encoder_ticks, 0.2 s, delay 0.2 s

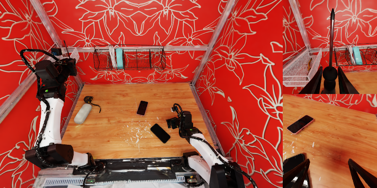R joints 6 55 23 -8 -6 -10, 288 -255 95, 75 18 -64, 29 -95 8, 93. L joints 12 82 97 -14 12 7, 439 366 496, 100 0 2, 0 -99 -11, 37. Camera -131 -14 866, 65 -1 -76, -2 -100 0
2119,2678,2309,1956,1985,1929,93,2189,2986,3148,1886,2189,2128,37

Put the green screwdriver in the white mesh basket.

2183,2634,2369,1731,1976,1891,93,2248,3095,3280,1961,2129,2052,0
